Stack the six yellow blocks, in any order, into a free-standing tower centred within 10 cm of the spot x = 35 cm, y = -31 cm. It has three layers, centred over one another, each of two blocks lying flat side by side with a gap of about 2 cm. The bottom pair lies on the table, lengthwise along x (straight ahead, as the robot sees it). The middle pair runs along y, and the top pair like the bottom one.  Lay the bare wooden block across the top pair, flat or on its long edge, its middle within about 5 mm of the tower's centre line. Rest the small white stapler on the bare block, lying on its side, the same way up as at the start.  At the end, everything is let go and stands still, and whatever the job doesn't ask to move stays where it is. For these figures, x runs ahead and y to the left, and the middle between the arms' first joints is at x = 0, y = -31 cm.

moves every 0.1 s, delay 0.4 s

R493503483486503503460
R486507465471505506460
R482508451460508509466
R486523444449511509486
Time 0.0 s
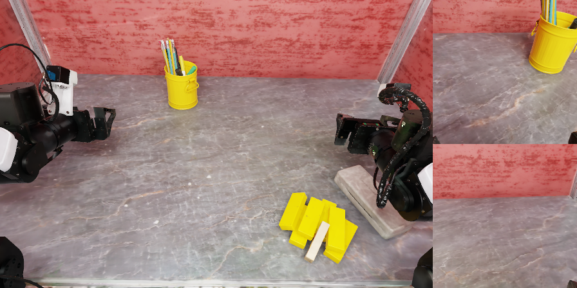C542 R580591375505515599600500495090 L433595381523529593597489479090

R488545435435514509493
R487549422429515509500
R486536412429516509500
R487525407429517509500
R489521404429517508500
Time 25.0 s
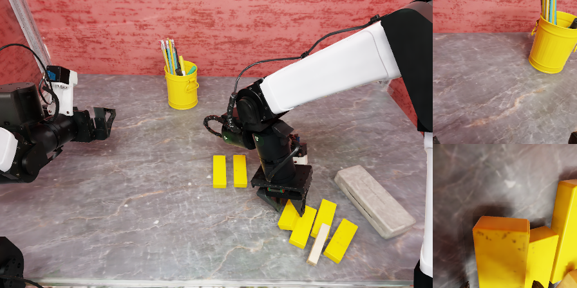C542 R539619332534592480580460456041 L433595381523529593597489479090

R501503500
R501502499
R501502499
hold
hold
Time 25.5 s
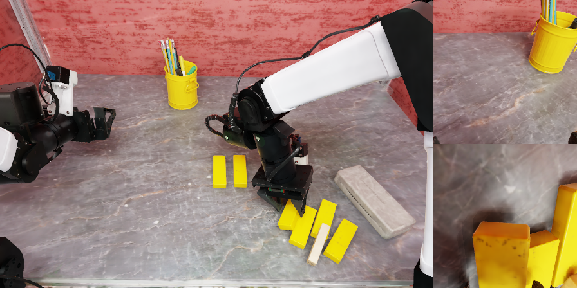C542 R539620333534592480580460455041 L433595381523529593597489479090

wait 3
R500500500500500500480
R500500500500500500480
R500500500500500500489
R500500500500500500492
R500500500500500500492
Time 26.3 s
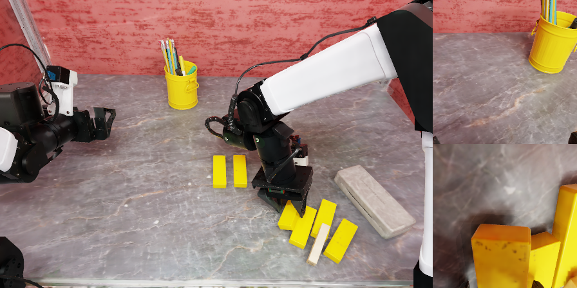C542 R539621332535591479580460455036 L433595381523529593597489479090

R500500500500500500492
R500490500502500503490
R499480500504500506490
R499469500507500511490
R496459502510500516490
R491460507507493516490
R487467510502485512490
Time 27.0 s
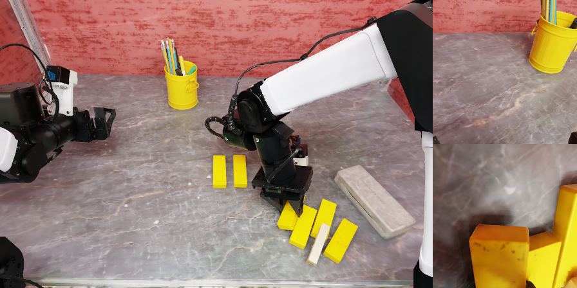C542 R540620332535591479580460455030 L433595381523529593597489479090

R481481515497471509490
R475488521496460509490
R472494524495452509490
R472496525495448508490
R471496529496446509490
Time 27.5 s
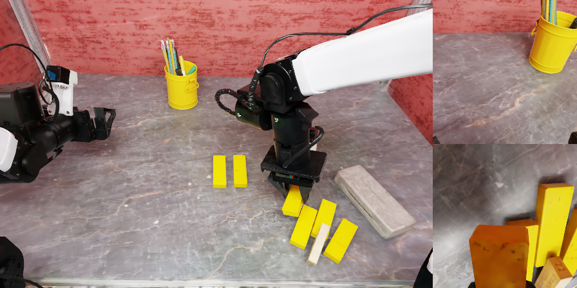C542 R539609334524596489586474457030 L433595381523529593597489479090

R470495531497445510490
R468495532497444510490
R468496532498444510490
R467496532498443511490
R468496531498443511490
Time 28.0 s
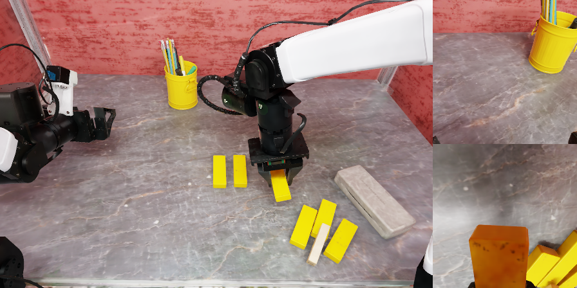C542 R532609343521598493598480508030 L433595381523529593597489479090

R467495532497443511490
R466495532497444512490
R465496531496444512490
R466497528496444512490
R468506524496449511490
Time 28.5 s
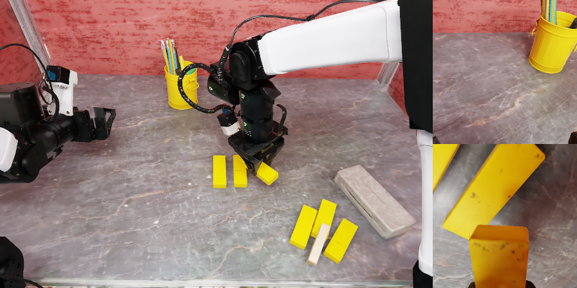C542 R523610353515599499574489566030 L433595381523529593597489479090

R472515518496454510490
R479512511497468509490
R483505507498479508490
R484495506500488508490
R484491506501492508490
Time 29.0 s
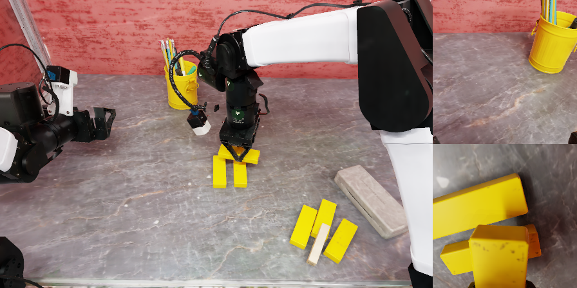C542 R514612364508600501524498597030 L433595381523529593597489479090

R485492506501495508490
R485492505501496508490
R488494504501497507490
R492495503501498504490
R496497502
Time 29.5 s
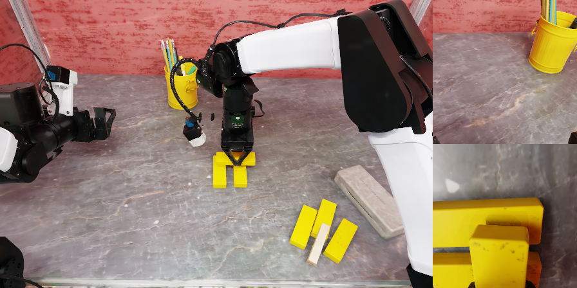C542 R513616365506600498504502600030 L433595381523529593597489479090

R498497501
hold
hold
hold
R501507501496500500490
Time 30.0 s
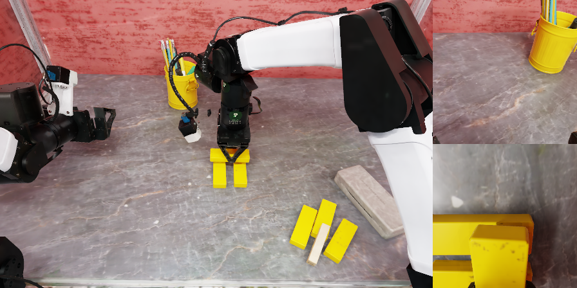C542 R509615366500600499500501600030 L433595381523529593597489479090

R502515502492498500490
R502515502492498500490
R504514498493499499490
R505509493494499498490
R502504493496499498490
R502504495497499498490
R501504495497499498490
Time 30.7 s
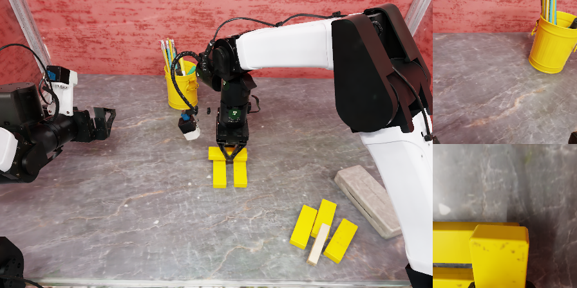C542 R509617368498600496500504600030 L433595381523529593597489479090

R502505496497500499490
R501504496
R501502498499500499514
R500501499500500499512
R501501499500500499509
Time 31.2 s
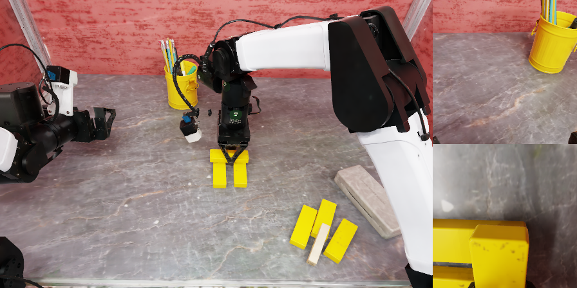C542 R509617368499600493499507600030 L433595381523529593597489479090

hold
hold
hold
R501491501
R501480501502500500500
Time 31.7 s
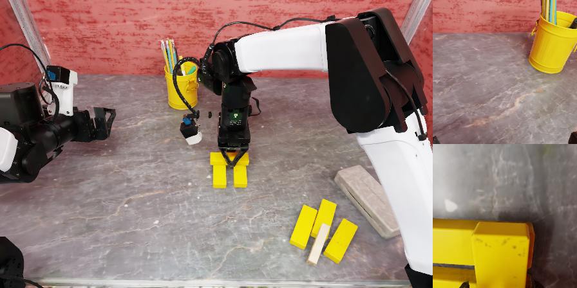C542 R510618367500600491499509600041 L433595381523529593597489479090

R500470501
R501463501504500500500
R506461498504507500500
R511462495504514500500
R522468487504528499500
R532475480504539499500
R538484476504547499500
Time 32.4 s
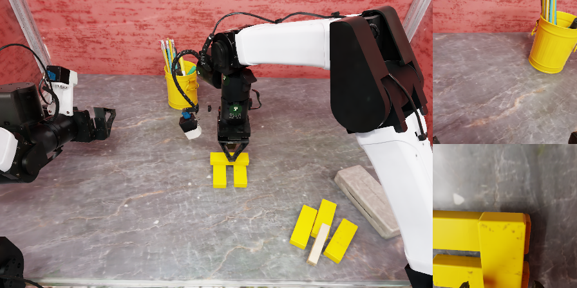C542 R509613367500600491500509600041 L433595381523529593597489479090

R537488482506552499500
R533490487508554500500
R531491488509554500500
R531492487509555500500
R532492487509555500500
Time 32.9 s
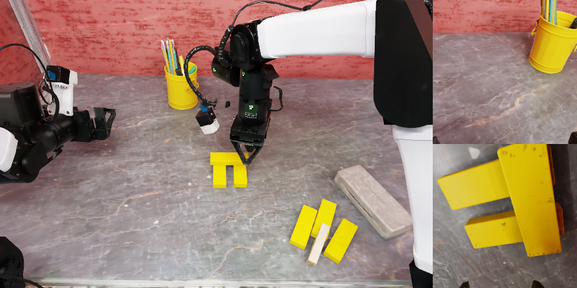C542 R520608358502599489534510594041 L433595381523529593597489479090

R532493488509555500500
R533494487508555500500
R533495486508555499500
R533496486507555499500
R534497485507554499500
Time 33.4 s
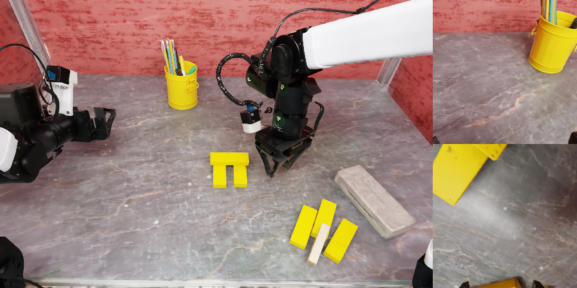C542 R534608348500600491583505555041 L433595381523529593597489479090

R535498485507554498500
R536504484507550498500
R535510484507546498500
R525508491506532498500
R513503500506519498500
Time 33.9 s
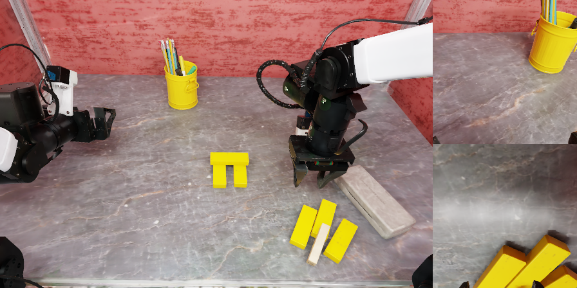C542 R548608339499600493600501494041 L433595381523529593597489479090

R504498508507509499500
R503498507507505499500
R504498506506504499500
R504498505506503499500
R504498503504502499500
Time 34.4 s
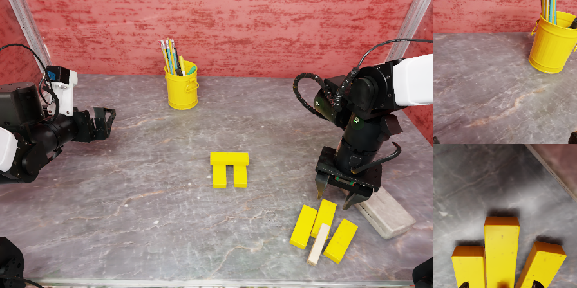C542 R557611333498600494589499454041 L433595381523529593597489479090

R503499502503501499500
R502500501
hold
hold
hold
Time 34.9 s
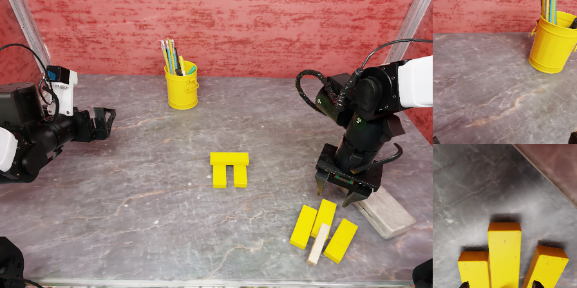C542 R557610334498600499587501451041 L433595381523529593597489479090

hold
R500509501
R501517501
R501522501
R500518502
R498517503
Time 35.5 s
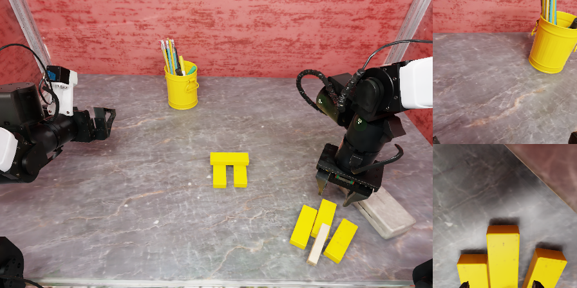C542 R558611334499600500587501451041 L433595381523529593597489479090

R498515504
R499515502
R499515501
R499513501
R499513500
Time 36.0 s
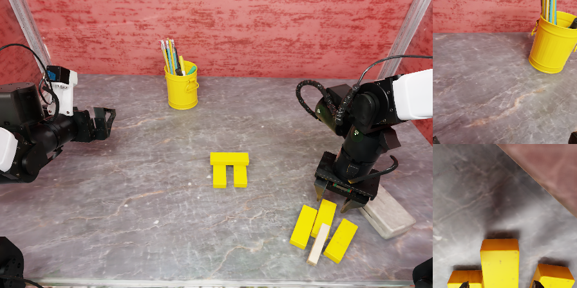C542 R558616334499600501587501450041 L433595381523529593597489479090

R499513500
R499512499
R499509499
R499506499
R499505499
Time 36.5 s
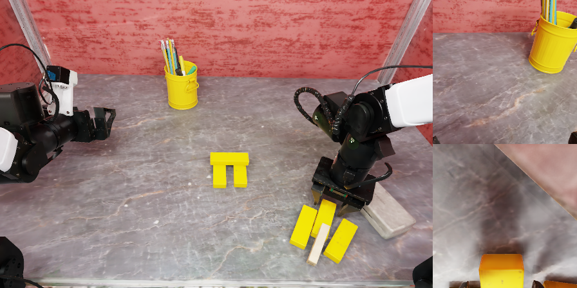C542 R558620335499600501587502450041 L433595381523529593597489479090

R500505498
R500505498
R500504498
R500502499
hold
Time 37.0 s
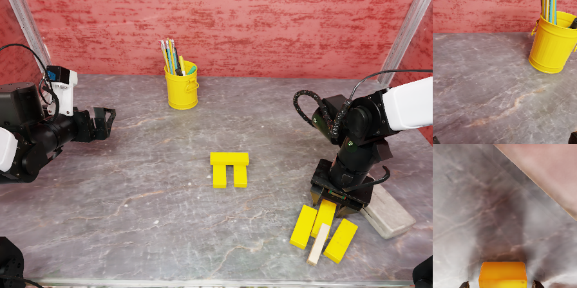C542 R558621335499600502587502450041 L433595381523529593597489479090

hold
hold
R499500500500500500480
R499500500500500500480
R499500500500500500489
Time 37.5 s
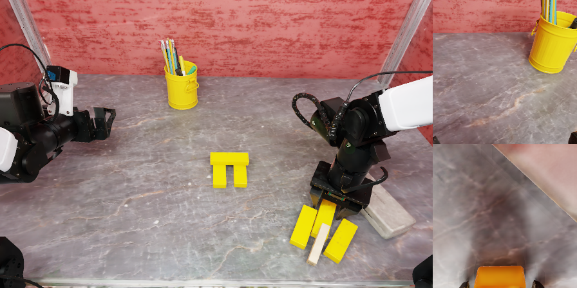C542 R558623335499600500587501450041 L433595381523529593597489479090

R499500500500500500493
R499500500500500500493
R499500500500500500493
R502499503
R504499507
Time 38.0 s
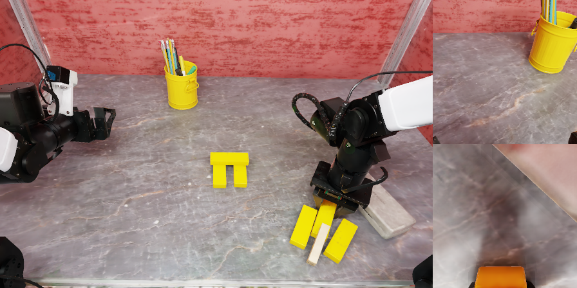C542 R558623335499600500587501450029 L433595381523529593597489479090

R507499512
R510498516
R511498518
R511498517
R508488513
R505478509
R503467505
R502460503
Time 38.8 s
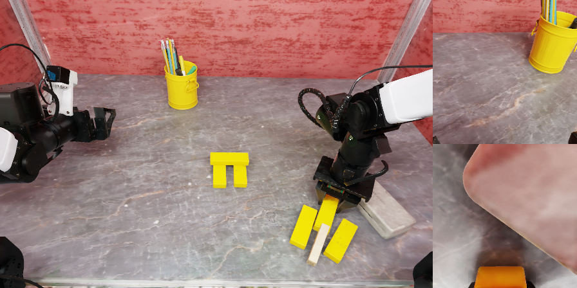C542 R561623338499600499586501449029 L433595381523529593597489479090

R497461503502493499490
R493466502501486499490
R479478503500473499490
R466486505500461499490
R457492508500454499490
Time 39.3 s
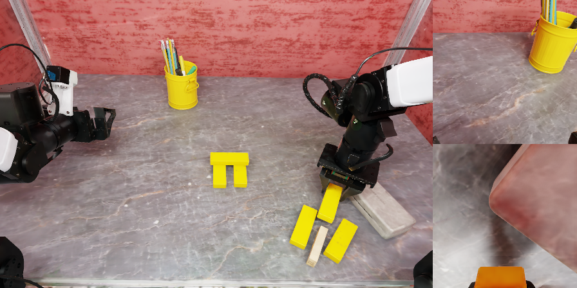C542 R562615341498600499587501450029 L433595381523529593597489479090

R455495510500451499490
R456495511500451500490
R456494512501450500490
R455495513501449500490
R455496511501449500490
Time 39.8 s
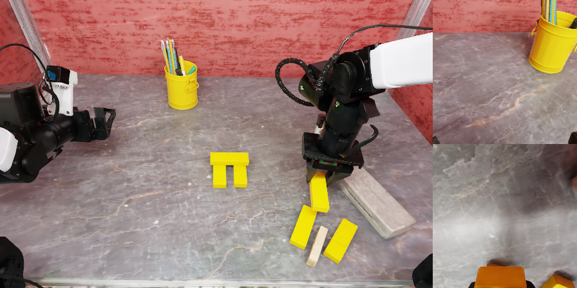C542 R550610344499600499599501487029 L433595381523529593597489479090

R455496511501448500490
R456496510501448500490
R455496511501448500490
R455497510500448500490
R455498510500448499490
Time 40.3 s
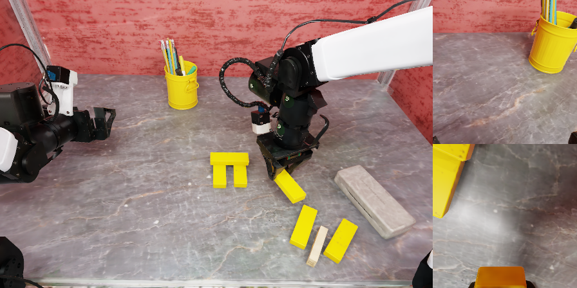C542 R531610348499600499588501548029 L433595381523529593597489479090

R456498509500447499490
R463508506499453499490
R470518503499459499490
R485516500498473498490
R492508500499484499490
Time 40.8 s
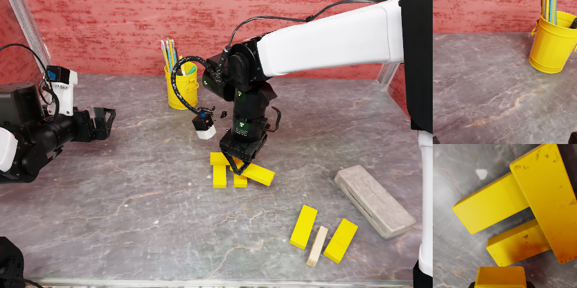C542 R512610353499600500542501591029 L433595381523529593597489479090

R495498502501492501490
R494493503501495502490
R494493502501497502490
R494493502501498502490
R496495501
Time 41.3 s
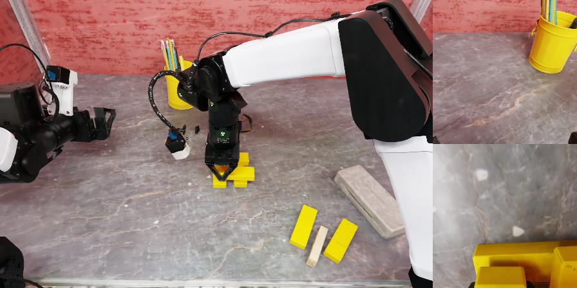C542 R504617354502600498505502600029 L433595381523529593597489479090

R498497499
R499498498
R500499498
R500499498
hold
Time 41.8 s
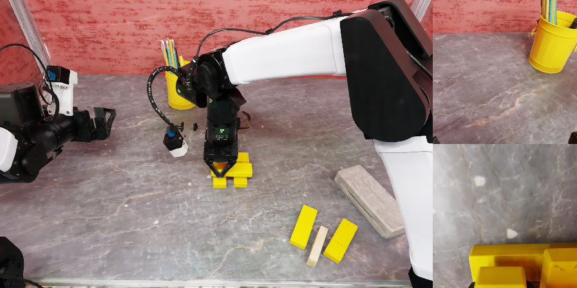C542 R503615355500600500502500600029 L433595381523529593597489479090

hold
R499507498
R499515497
R499515497
R501514497
R501510498
R501509498
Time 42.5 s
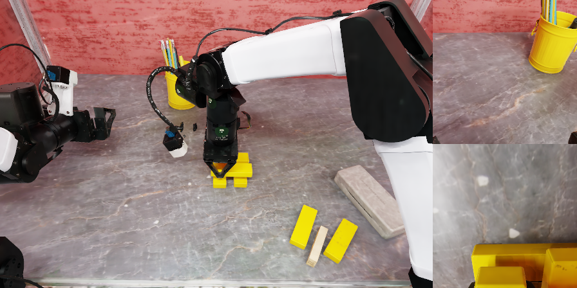C542 R502615355500600499502501600029 L433595381523529593597489479090

R502509497
R502509497
R502509497
R502507498
R501505499499500500514
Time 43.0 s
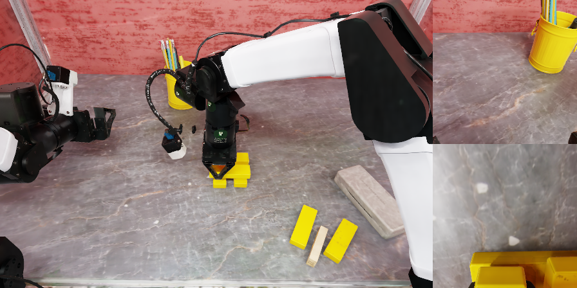C542 R502617355500600500501500600029 L433595381523529593597489479090

R501503499500500500511
R501502500500500500507
hold
hold
hold
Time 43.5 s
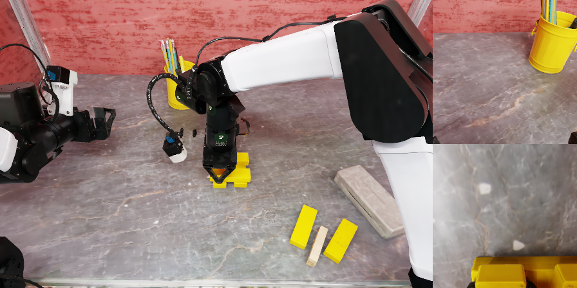C542 R502619354500600499501501600036 L433595381523529593597489479090

R500489500
R500479500
R500468500
R498458502
R503457499501507501500
R510460495501514501500
R525468487501527501514
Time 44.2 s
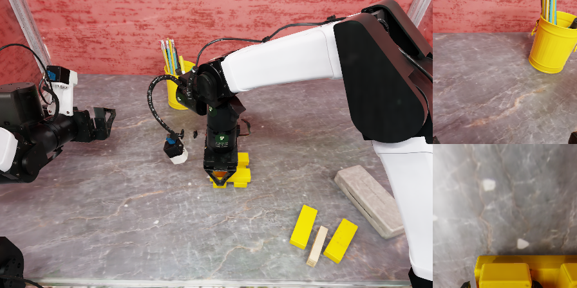C542 R503618354501600498501502600039 L433595381523529593597489479090

R534474482502538501514
R541480478502545501508
R539484483504550502500
R536487487505551503500
R535488487506552503500
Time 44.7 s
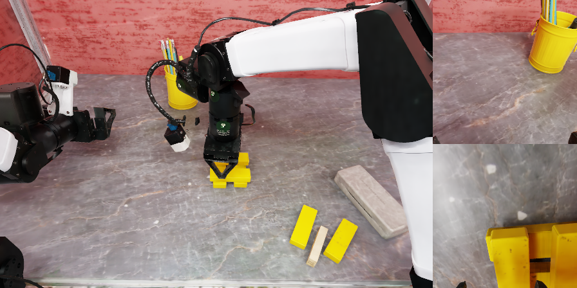C542 R506610351502600497515503599049 L433595381523529593597489479090

R534489488506552503500
R534489487506553503500
R534490488506553503500
R535491487506553502500
R535492487506552502500
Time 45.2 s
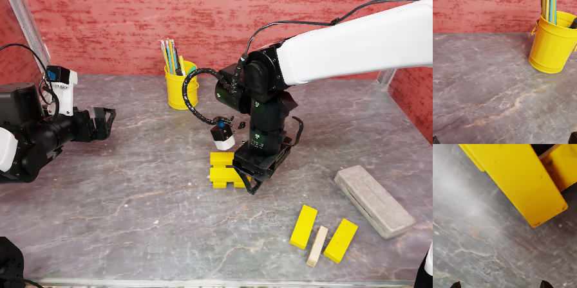C542 R524609340504600495567502575052 L433595381523529593597489479090

R536492486505552502500
R537493486505552501500
R537494486505552501500
R538495485504551500500
R539496484504551500500
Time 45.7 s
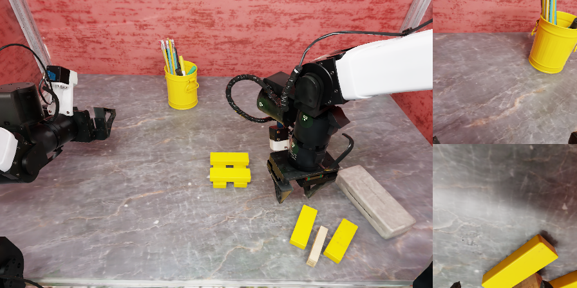C542 R539609332502600496598499521052 L433595381523529593597489479090

R539501483503546499500
R539507481503541499500
R527506487502527499500
R514502495502516499500
R504497503503507499500
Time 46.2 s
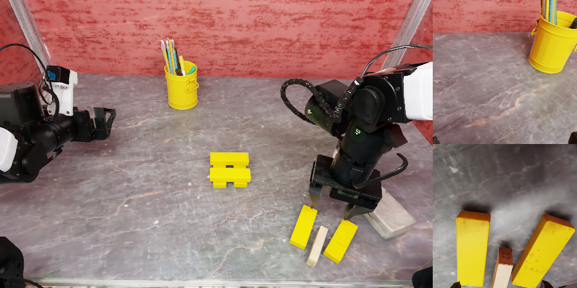C542 R554609325499600498591500459052 L433595381523529593597489479090

R502496504503504499500
R502496504503502499500
R502496504503501499500
R502496504503501499500
R502496504503500499500
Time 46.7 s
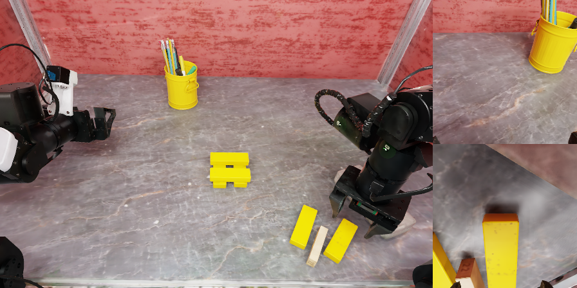C542 R562611320499600497576499435052 L433595381523529593597489479090

R502497503
R502498503
R501499502
hold
hold
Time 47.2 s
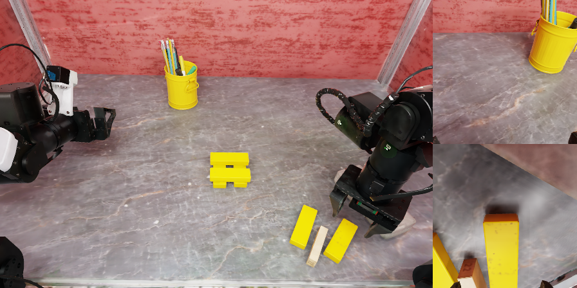C542 R562611320499600499575500434052 L433595381523529593597489479090

hold
hold
R499511501
R499523501
R500531500
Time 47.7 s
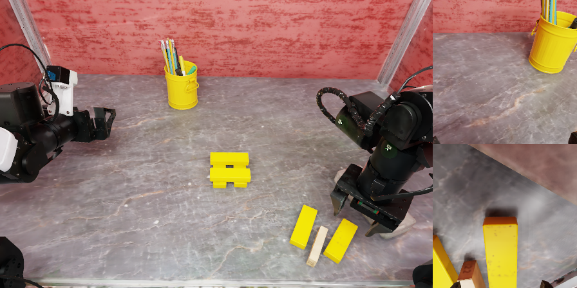C542 R563611321500600500575500434052 L433595381523529593597489479090

R501536497
R501528499
R499521500
R499514500
R500510497
R502508495
